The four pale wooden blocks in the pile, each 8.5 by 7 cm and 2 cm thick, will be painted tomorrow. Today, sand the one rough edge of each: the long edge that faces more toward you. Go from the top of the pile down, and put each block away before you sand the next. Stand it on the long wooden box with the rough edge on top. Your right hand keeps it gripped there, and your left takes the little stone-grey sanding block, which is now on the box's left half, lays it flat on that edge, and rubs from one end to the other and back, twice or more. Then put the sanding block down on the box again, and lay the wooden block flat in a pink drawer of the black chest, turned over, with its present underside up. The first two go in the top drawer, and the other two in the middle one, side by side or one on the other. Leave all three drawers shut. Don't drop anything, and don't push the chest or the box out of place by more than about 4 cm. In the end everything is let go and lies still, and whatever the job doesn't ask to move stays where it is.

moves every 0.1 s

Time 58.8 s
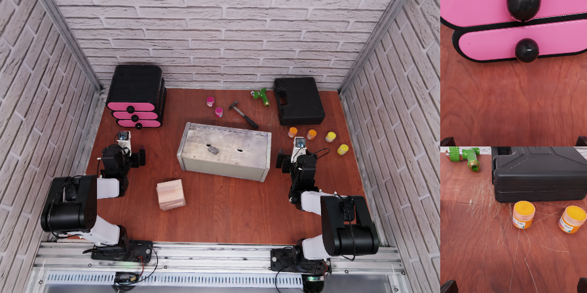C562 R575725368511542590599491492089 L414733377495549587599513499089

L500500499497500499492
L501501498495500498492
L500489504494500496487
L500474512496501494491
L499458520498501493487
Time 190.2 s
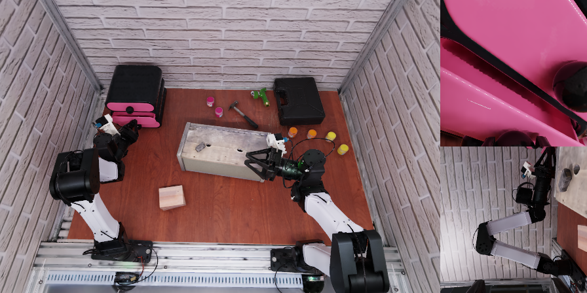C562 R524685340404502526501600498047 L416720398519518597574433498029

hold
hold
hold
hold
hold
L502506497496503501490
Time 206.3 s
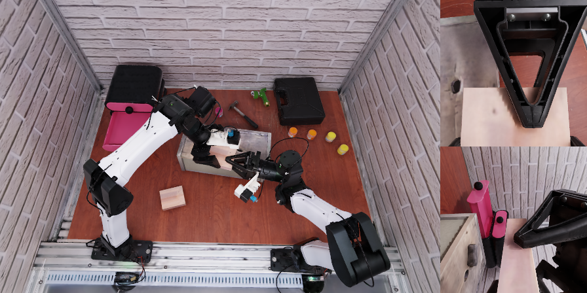C562 R508689337403500526500400502021 L505688342555582483473499404072

R500499500500500500487
R500500500500500500487
R500500500500500500488
hold
L499501499500500501517
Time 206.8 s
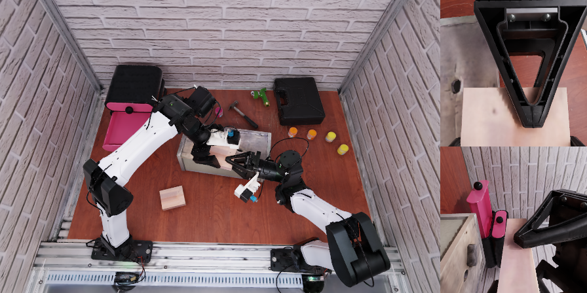C562 R508688337403500526500400502021 L505688342555582483473499404073

L499501499500500501517
L499501500500500501514
L499503500
R500498500 L500505500
R500498500 L500505501
R500498500 L496503501
R500498500 L492502501498501502500
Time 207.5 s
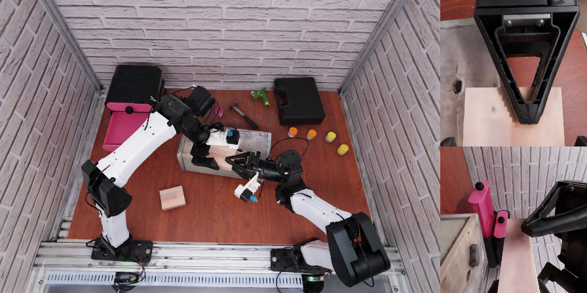C562 R508689337403501526500400503021 L505687341555582484473500404087

R500498500 L486496506499498500500
R500498500 L481491512501495497500
R501498504493504503490 L476487519503485492500
R501498509485507505490 L474484521505478488500
R502499516473512510490 L473484521506470484500
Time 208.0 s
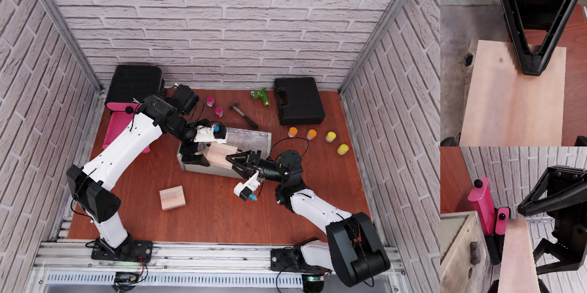C562 R508689339405501530503401511021 L495686345560579493487501401087

R502501520463516514490 L476483525508465480500
R502502522456518518490 L479491528507462479490
R503504523453519521490 L482496532508460478490
R505505523452519524490 L485502535508460479483
R507506522453519526490 L485507538508458480489
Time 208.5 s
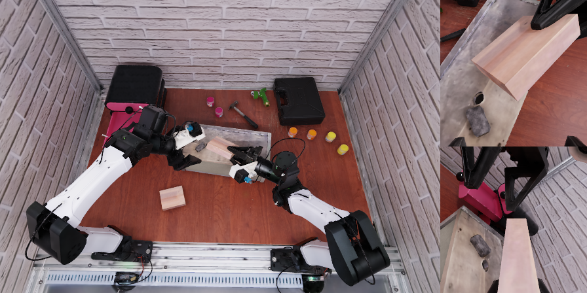C562 R509689347413501550530421554021 L485690348571566525530503405070

R508505521454520529490 L486509536508461482483
R509504520456520531490 L486510533508463483489
R510503518459520532490 L489507525507472488483
R511502517461519534490 L492505518505480492489
R510502514468517531490 L497496515505487494494
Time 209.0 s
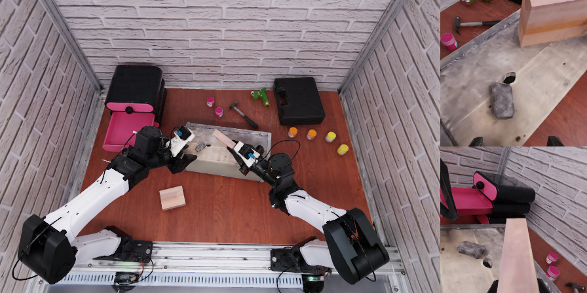C562 R512690355428504569565472570021 L480699353566558548560498420046

R509502510473514529490 L498493513505491496500
R505505505484510521490 L499491511505494497500
R503506501493506514490 L499492510505495498500
R500509499498502508490 L499493508504496499500
R500509498502500505490 L499494507504496499500
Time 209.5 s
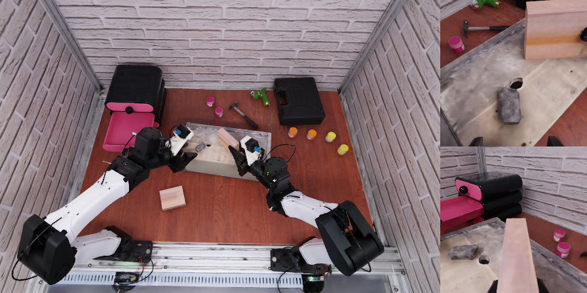C562 R514695357435505576576500565021 L479698355565555552563498422046

R499507497502500503490 L499495506503497499500
R499511496501500501490 L499497504502498499500
R500510496 L499498503
R500509496
R499509496
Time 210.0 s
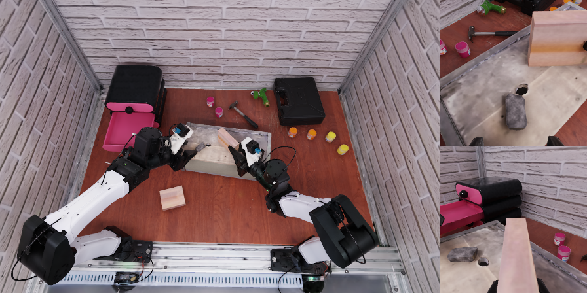C562 R514696357435502576576500565021 L479697356565553554564500424046

R499509496
R500509496
R500509497
R499508497
R499508497498499498490
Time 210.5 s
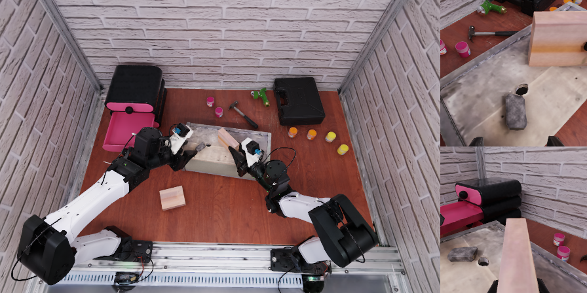C562 R514696357436501576576500564021 L479697356565553554564500424046

R499508497497499498490
R499508498497499498490
R499508498497499498490
R499508498497499498490
R499507498497499498490
R499507498497499498490
R500507498498499498490
R500507499497499498490
R500507499497499498490
R500507499497499499490
R500507499
